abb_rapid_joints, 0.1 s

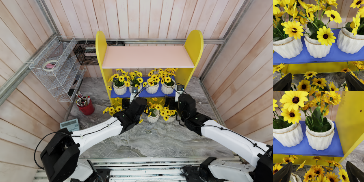R joints 29 74 43 7 24 10, 380 -177 218, 92 4 -38, 4 -100 0, 94. L joints -47 89 58 0 -41 -21, 371 62 217, 92 -4 -39, -4 -100 -1, 93. Camera -50 61 802, 63 -1 -77, -2 -100 0
T_ROB_R: MoveAbsJ [28.9,73.7,43.0,6.6,24.5,9.8], vmax, fine, tool0;
T_ROB_R: g_MoveTo 94.5;
T_ROB_L: MoveAbsJ [-47.4,89.1,57.9,0.2,-41.2,-20.9], vmax, fine, tool0;
T_ROB_L: g_MoveTo 93.3;

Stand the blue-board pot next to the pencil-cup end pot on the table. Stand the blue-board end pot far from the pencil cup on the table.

T_ROB_R: MoveAbsJ [28.0,76.3,45.4,5.2,23.8,10.1], vmax, fine, tool0;
T_ROB_R: g_MoveTo 94.6;
T_ROB_L: MoveAbsJ [-46.0,90.9,60.4,-1.4,-39.5,-20.9], vmax, fine, tool0;
T_ROB_L: g_MoveTo 94.6;
